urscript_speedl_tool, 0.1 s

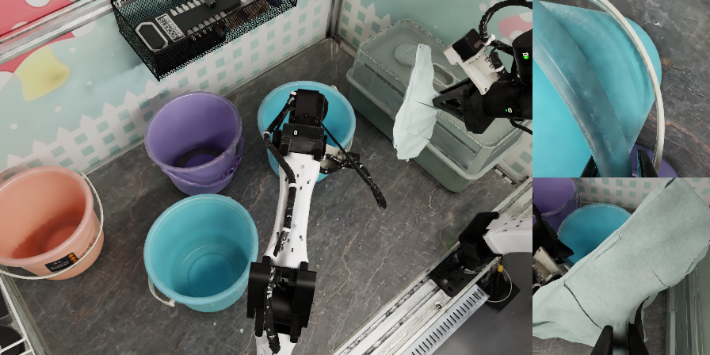R 309 583 513, -57 62 54, 68 -1 73, 9. L 76 794 535, 7 87 49, -15 49 -86, 19. Camera 962, 0 86 52, 100 0 0

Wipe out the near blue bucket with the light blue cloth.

speedl(in_tool([0.000, 0.000, 0.000, 0.00, 0.00, 0.00]), a=5) # right
rq_move(255) # right
speedl(in_tool([-0.001, 0.030, 0.024, -0.10, 0.01, 0.00]), a=5) # left
rq_move(168) # left
